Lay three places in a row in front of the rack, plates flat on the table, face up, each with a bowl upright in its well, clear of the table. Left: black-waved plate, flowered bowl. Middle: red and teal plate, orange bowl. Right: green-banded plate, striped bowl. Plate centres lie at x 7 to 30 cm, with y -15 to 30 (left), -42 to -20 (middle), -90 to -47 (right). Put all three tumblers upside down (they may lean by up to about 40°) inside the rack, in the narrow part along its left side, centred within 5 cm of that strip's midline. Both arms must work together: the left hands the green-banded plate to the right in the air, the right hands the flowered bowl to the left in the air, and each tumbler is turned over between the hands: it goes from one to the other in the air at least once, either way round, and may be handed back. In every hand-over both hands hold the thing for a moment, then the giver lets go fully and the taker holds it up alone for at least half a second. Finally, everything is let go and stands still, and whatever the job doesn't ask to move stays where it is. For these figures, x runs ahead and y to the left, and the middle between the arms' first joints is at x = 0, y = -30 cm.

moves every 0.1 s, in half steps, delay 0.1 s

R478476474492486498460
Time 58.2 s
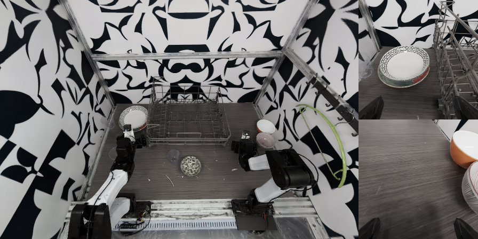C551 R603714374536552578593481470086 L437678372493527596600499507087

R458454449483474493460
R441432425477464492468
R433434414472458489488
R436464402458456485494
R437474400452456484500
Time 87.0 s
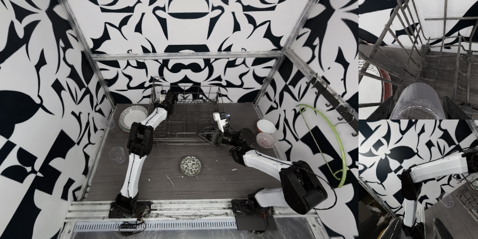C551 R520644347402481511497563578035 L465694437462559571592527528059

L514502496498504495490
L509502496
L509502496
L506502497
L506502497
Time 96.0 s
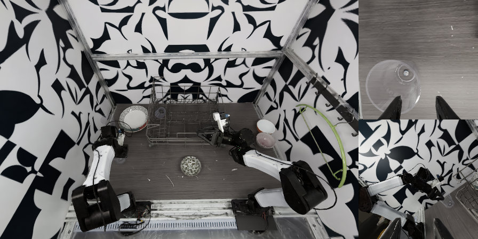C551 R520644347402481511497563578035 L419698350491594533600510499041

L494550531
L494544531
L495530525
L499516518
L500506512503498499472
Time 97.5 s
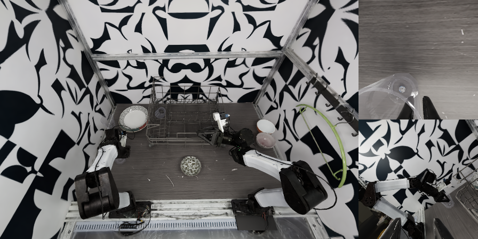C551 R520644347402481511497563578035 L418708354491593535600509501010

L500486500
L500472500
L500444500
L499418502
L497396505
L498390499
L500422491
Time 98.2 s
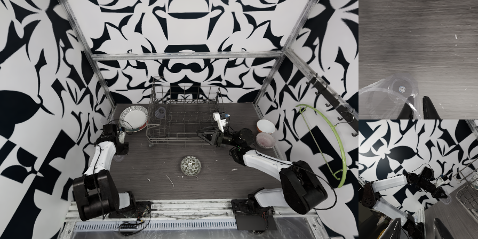C551 R520644347402481511497563578035 L418698356491593535600509501010

L502456488
L503480486
L500484491
L499480497
L497480501
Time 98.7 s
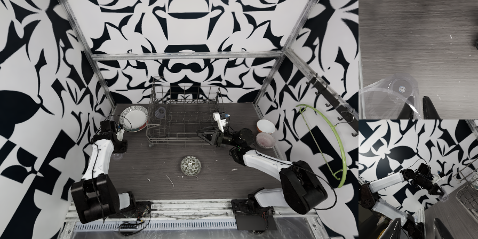C551 R520644347402481511497563578035 L418693354492594533600509501010

L498478503
L497480505505500503492
L498488503
L497496501
hold
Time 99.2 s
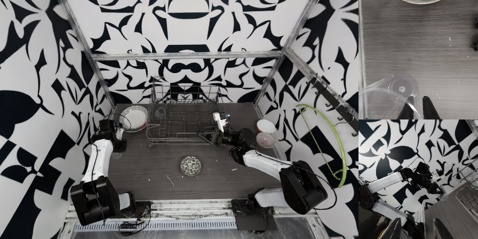C551 R520644347402481511497563578035 L418690354491593535600509501010

hold
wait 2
R507496499489500503540 L524484498504502489492
R513492501478502506540 L550468496508502477492
R517488498473502508532 L565458495511502472492
R521486500468504507511 L579450494513500464492
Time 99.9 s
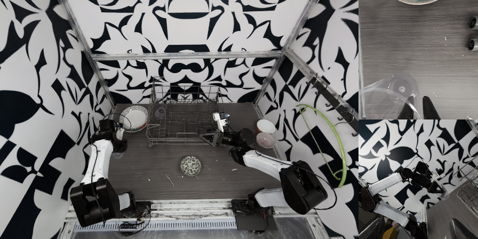C551 R520645347402481512496567574077 L421688354494593536600506501010

R522482501467504509506 L583450491512500458492
R521488503467504509500 L581456491509500459492
R518502505464504507500 L584454490510500458492
R514510508461504508500 L588452490511500456492
R512510507464504507500 L583452491510500458492
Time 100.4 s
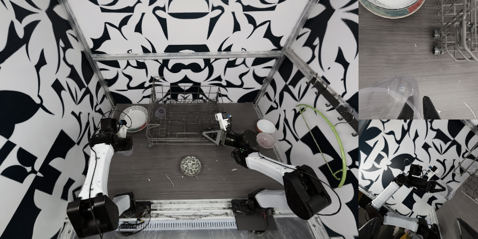C551 R523644347403480517494580560085 L434678353513589544599486499010

R511514509465504505500 L585448492511500456492
R508518509463504504500 L585446495512500454492
R508520509466504504500 L581450495511500456492
R506524510463504504500 L583446496512500454492
R506528510463504504500 L585444500513500452492
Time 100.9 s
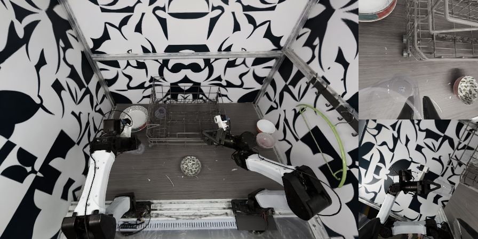C551 R523648349404483522493591541085 L449669350532580550594465497010

R504526509466502504500 L578450505513500457492
R503518506476502502500 L578450507514500455492
R502510505485502503500 L580452508515500453492
R501506503492502502500 L570462507512500458492
R501506503 L573458509514500455492
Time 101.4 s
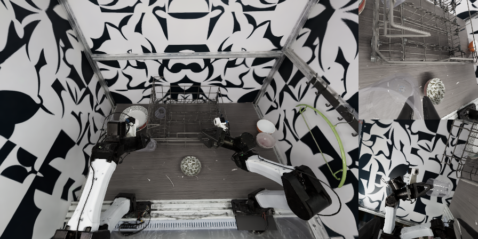C551 R524651350405485526492596526085 L463660348549566556583445492010

R502504501 L577452514517500450492
L566462514515500458492
L567454515517500454492
L573446518519500449492
L584442518522500444492
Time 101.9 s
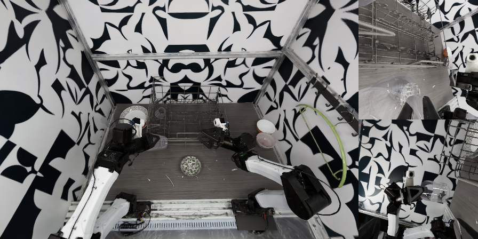C551 R524652350405486527492597524085 L475655348563550560568428488010

R500496500 L586436519526498441492
L556440522523494455492
L548436525523492455492
L544434525524492458492
L547444519523494460492
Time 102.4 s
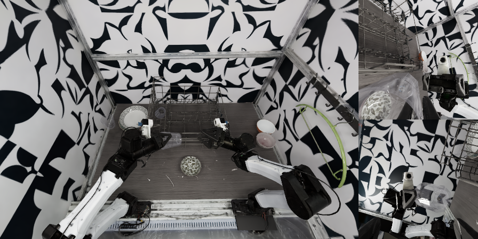C551 R524652350405485527492597525085 L489649348574527561547414481010

L534456517518496469492
L524460518517494470492
L521462516516494472492
L525466512514496476492
L524470511513496477492
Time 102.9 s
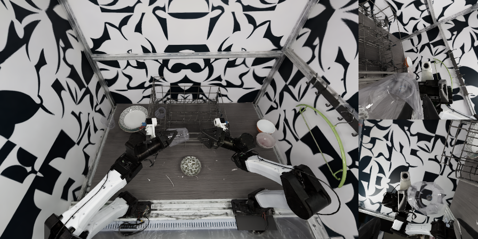C551 R524652350405485527492597525085 L496644348577512563533409476010

L519472511514496480492
L516476509514496480492
L514476508513496482492
L514478508511498481492
L509480508511498485492
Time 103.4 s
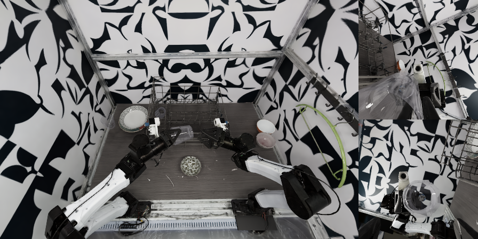C551 R524652350405485527492597525085 L500641349577503564526407473010

L505486507509498489492
L503488504508498491492
L503492504507498492492
L503494504506500494492
L503496504506500494492
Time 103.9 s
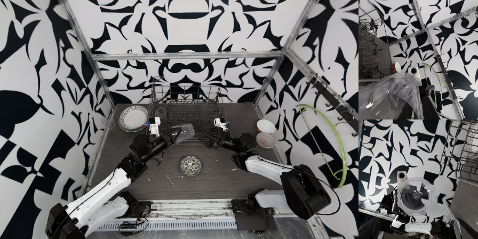C551 R524652350405485527492597525085 L501640350577500564523407472010

L501496503505500496492
L502494501505500496492
L500490500
L500492500
hold
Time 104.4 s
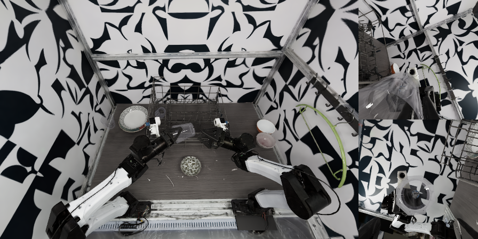C551 R524652350405485527492597525085 L501639350577496564521407470010

hold
hold
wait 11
R485494506
R472488514
R460484521
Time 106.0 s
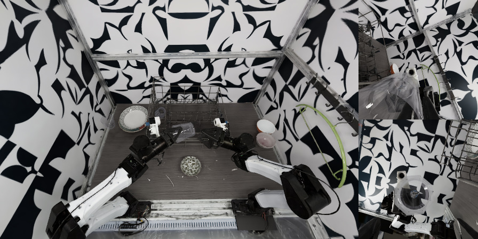C551 R523652350405485527492597525085 L501639350577496564521407470010

R458482527
R458488525
R460492521
R473498515
R477500512
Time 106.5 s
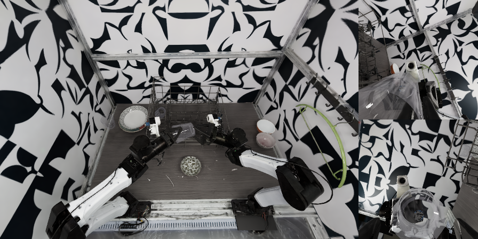C551 R515649353405484525491596525085 L501639350577496564521407470009

R481500510
R477500508
R483500506
R485500506
R485498506
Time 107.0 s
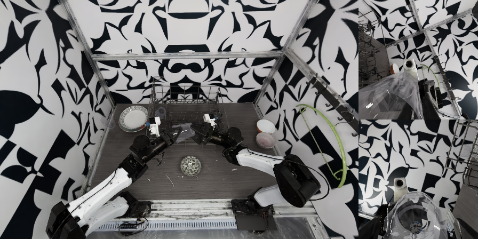C551 R511649354405485526491596525085 L501639350577496564521407470009

R481498505
R479498504
R486500504
R493500505
R497498505500502500489
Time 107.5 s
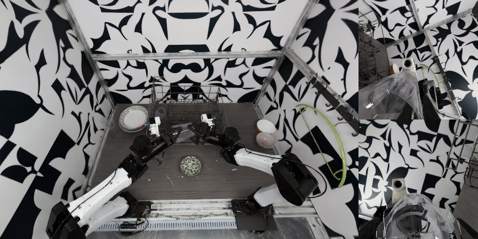C551 R508649354405485526492596525085 L501639350577496564521407470009

R497498505500502500489
R498498503500502500494
R498498503
hold
hold
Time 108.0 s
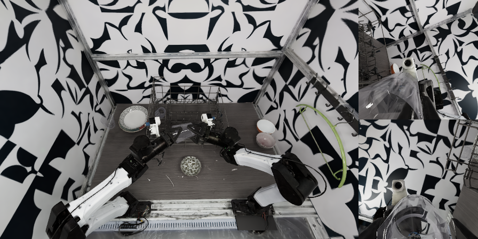C551 R508649355405485527492596525075 L501639350576497564521407470009

R498500499500500500460
R498502499500500500460
R498504499498498499460
R500502500498498499460
R500502500498498499460
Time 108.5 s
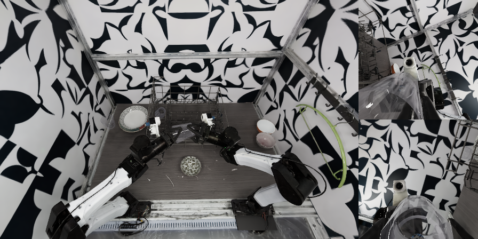C551 R508649355405484527492596526068 L501640350576497565521407470009

hold
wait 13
L500498500503500499532
L500498500503500499532
L500500500500500500524
R501490498505502503490 L500510500
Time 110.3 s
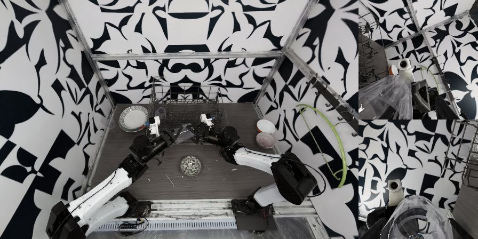C551 R507650355405487527493597523068 L501638350576494565520407468040

R501490498505502503490 L500510500
R503490499505502503490 L500510500
R504490500505504503490 L476510482
R503492499505502503490 L454512463
R503492499 L452514459
R503492499 L441526471492498509500
R503496499 L434542486488498516500
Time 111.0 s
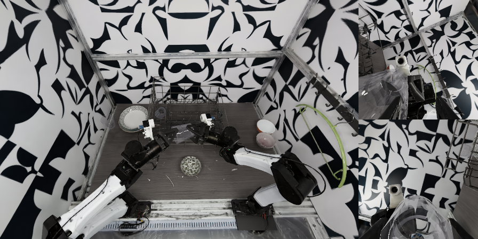C551 R507649355405486526492597524068 L495635344576491564518408466040

L440554492485498519500
R512484523503504495490 L448566507478502527500
R525470546502504488490 L452576524473504531500
R533456564503504483490 L446578543470502536500
R528460548502502488490 L465556526475506527500
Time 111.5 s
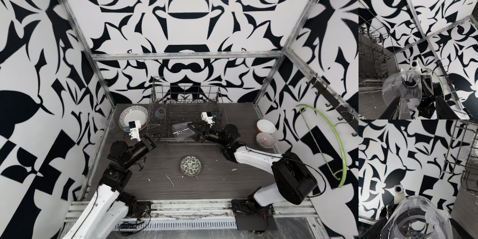C551 R509648359405488528495597525068 L480639347571500570530410470040

R509478537505498482490 L467544518481508526500
R492498535508494477490 L460542519483508527500
R484496548513494473490 L442542534482502529500
R487504543508496477490 L458538525483502522500
R487522543508496474490 L461542520481504521500
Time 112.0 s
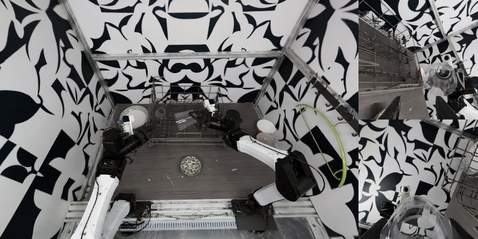C551 R511640369404494529504594535068 L469645356566519573547414480040

R483530543508496473490 L453544522482504524500
R478524552512496470490 L437538531482500529500
R485520540509498475490 L453530522486502522500
R485522535509498475490 L458538518483502522500
R484530537508498473490 L453540519483502522500
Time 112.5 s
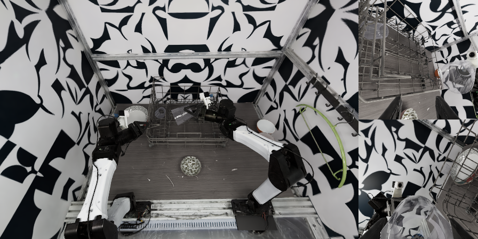C551 R507642378404504528517589543068 L458651364560535572560421488040

R478532547512498470490 L436540533481498526500
R482530536508498474490 L451536523482498520500
R481538530506500473490 L453540519482498520500
R476542530507502472490 L446540522482496524500
R469544538509502468490 L428542535480492528500
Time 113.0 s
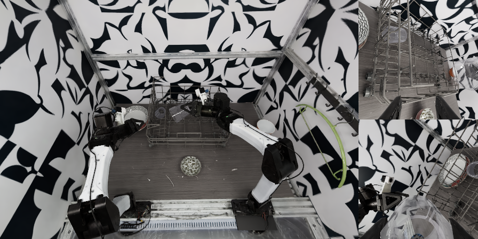C551 R504645386406516530529581551068 L449656370554547570571430493040

R475540527506500473490 L442538525481492521500
R474544526508502474490 L442544522481492521500
R471546527510502474490 L439544523480492523500
R462546536514504471490 L427546537480490528500
R469538526508502477490 L442540525481492521500
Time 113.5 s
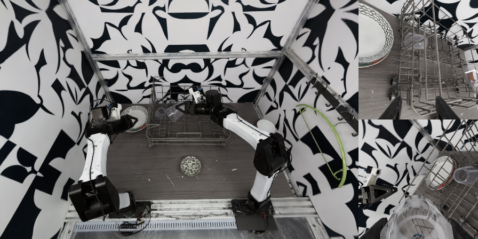C551 R498651392410527533542571557068 L438661379543559569581441499040

R471538527510504478490 L442544522480492523500
R469540531513504477490 L436544524480490523500
R461540537517506473490 L423546535478488527500
R467534525512504479490 L440544521479490520500
R467538525512504479490 L438546520479490520500
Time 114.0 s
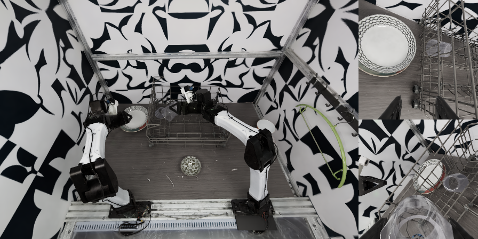C551 R491657398414535538552558563068 L427666388530568567589455506040

R467538530514506478490 L435546521480490523500
R457538540520506477490 L423548535478488527500
R468534528514504480490 L438544520479488520500
R466538527514504480490 L436546519478488522500
R467538530514506478490 L432546519478488522500
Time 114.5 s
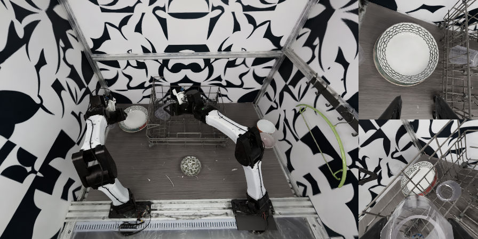C551 R484662403420540544559544567068 L416672396516575564595470512040

R458538538520506477490 L422548532478486527500
R468534528514504480490 L437546518478488520500
R469544522511504481490 L437552515478488520500
R469548522510504483490 L433550517477488521500
R466546524512504484490 L424548526477486524500
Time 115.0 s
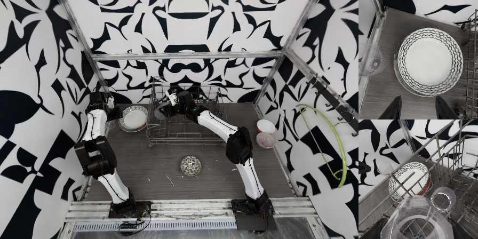C551 R477668409425543551565529570068 L406676404502580560597485517040

R471542518508504486490 L437548515478488520500
R479540509503502490490 L442548504479488518500
R484532505499502493490 L450542499480490516500
R488526505 L451538502480490514500
R488522505 L456538501482490511500
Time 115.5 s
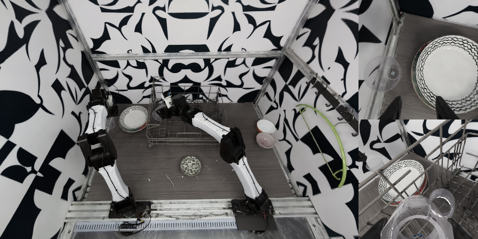C551 R472674411429545554567521571068 L397680411489582556598499521040

R487524502 L462540495482490508500
R486522501 L467538489481490505500
R486524501 L469536490484492505500
R486526501 L470534488484492505500
R486530501 L472536489484492505500
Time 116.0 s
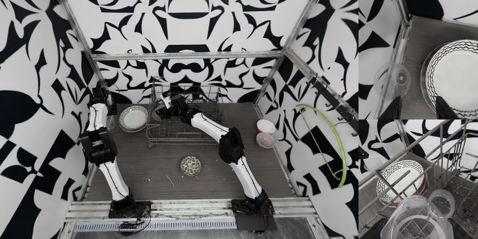C551 R471675412430545555568520571068 L393682414483582554597506523040

R487534499 L471536491484492505500
R488534500 L477534487485492503500
R491534500 L482532483484492500500
R492534498494500499490 L486530480485494498500
R492534498494500499490 L487528481486494497500
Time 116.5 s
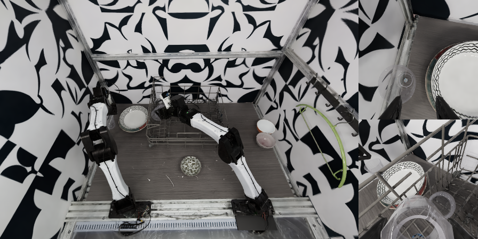C551 R470675412429544556568520571068 L390683416479582553597509524040

R492534498494500499490 L488530480486494497500
R492534498492500498490 L488532480486494497500
R495534497493500496490 L490530481488494498500
R497532498493500496490 L493520487492496498500
R497532498493500496490 L498508492
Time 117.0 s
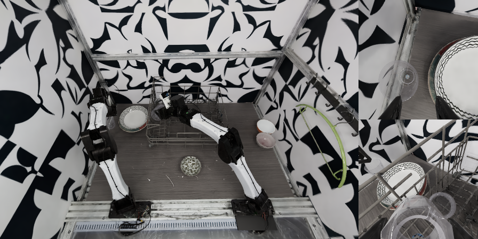C551 R470675412429543556568520571068 L389686414479585548596510525040

R497532498493500496490
R497532496493500496490
R497532496493500496490
R496530482491500495490 L495526509
R496528470490498494490 L490554517
R497528469490498494490 L490556517
R496534459488498493490 L487572523
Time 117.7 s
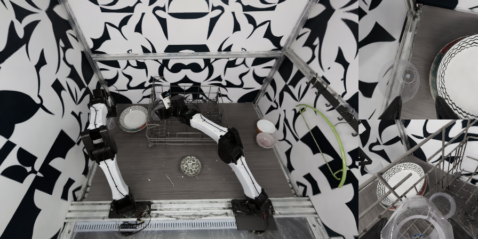C551 R470675412429542556568519571068 L388690414479586547596510525040

R496540450486498492490 L487574527
R495548451486496492490 L486566533
R496554454483496493490 L486562533
R497558461482494492490 L487554532
R495564460482494492490 L487544532506500501500
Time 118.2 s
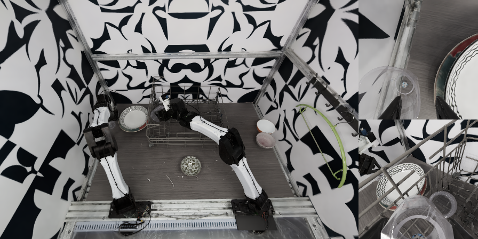C551 R470676410430540559569518570068 L386703417479587545596510526040

R496570463480494491490 L491522529507500499500
R494576462480494491490 L493506524509500500500
R493582464479494488490 L496496519507500499472
R495590465479494488490 L498494512506500501472
R494594467477494487490 L499496511504500500484
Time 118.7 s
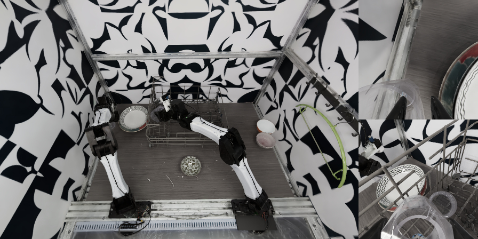C551 R470676410429538560569518570068 L385708420478587545596510526021

R494600469477494485490 L500498509
R494606469475494484490 L501496510
R493612471474496481490 L500498509
R493616475474498476490 L500498509504500500487
R491618479474498474490 L501498507503500499487
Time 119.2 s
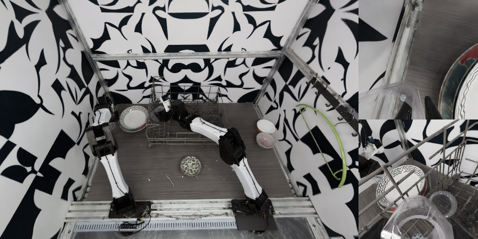C551 R469676410429537560569517570068 L384708420478586546596510527014

R492622482474500469490 L502498505503500499488
R492606482475500470490
R498548492486502476490 L503482499
R503518499490504481490 L505466496
R503522502493504480490 L509446484
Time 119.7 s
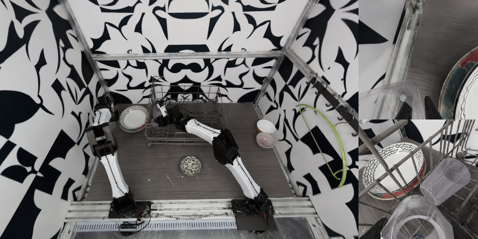C551 R467691410436552556572516568068 L384708421478586547596510527013

R503524502496504482490 L513434473
R503524502497504485490 L516426463
R505524503498502487490 L513424468
R507522504497502489490 L513420468
R508522502498502492490 L513430468
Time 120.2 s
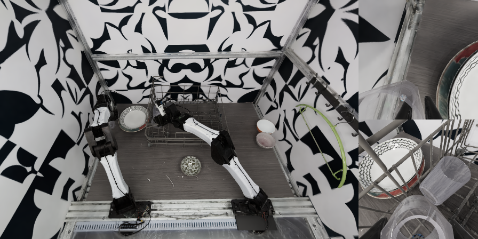C551 R466692410440557556574513567068 L385703419478586546596510527013

R508522502498502492490 L515442465
R508522502499502493490 L515448465
R508522502499500493490 L514450467
R508522502499500493490 L515450469
R508522502498500495490 L514448471
